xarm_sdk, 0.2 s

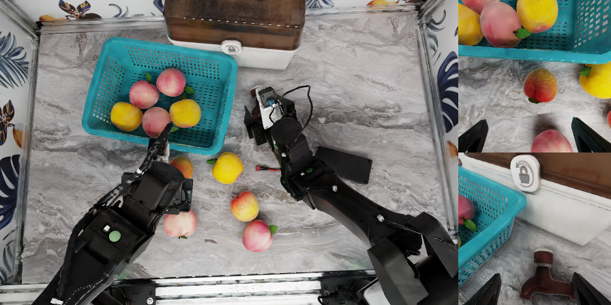R 460 -78 98, 86 27 -44, 33 -94 7, 75. L 280 154 138, 45 -1 -89, -14 -99 -6, 92. Camera 218 -2 787, 18 1 -98, -4 -100 -2
right.set_servo_cartesian([459.6, -78.2, 97.6, 171.3, -63.9, 27.2])
right.set_gripper_position(678)
left.set_servo_cartesian([279.8, 153.5, 137.5, -175.8, -26.8, -9.8])
left.set_gripper_position(841)

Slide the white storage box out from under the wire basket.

right.set_servo_cartesian([481.0, -60.7, 124.0, 172.1, -69.5, 18.1])
right.set_gripper_position(669)
left.set_servo_cartesian([244.6, 150.9, 146.7, -179.1, -27.0, -10.2])
left.set_gripper_position(849)
